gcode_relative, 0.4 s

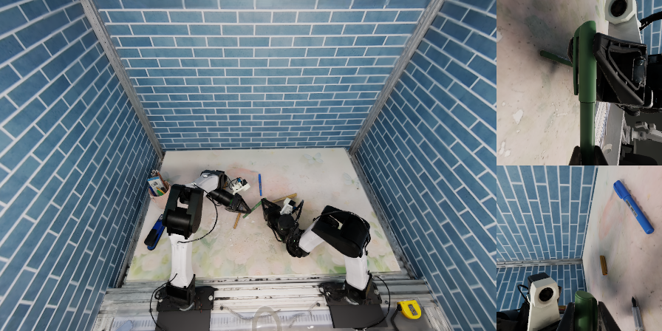R 346 -2 100, 90 42 -12, -9 -9 -99, 16. L 304 73 105, -34 -84 -41, -35 -30 89, 10. Camera -107 86 906, 64 -2 -77, -3 -100 0

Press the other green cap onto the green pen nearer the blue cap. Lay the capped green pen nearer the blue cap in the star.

T1 G91 G1 X4.8 Y-6.2 Z-0.2 A-0.2 B-0.1 C-2.1 S41.8
T2 G91 G1 X-2.2 Y2.4 Z-3.8 A1.2 B0.7 C-0.1 S0.0
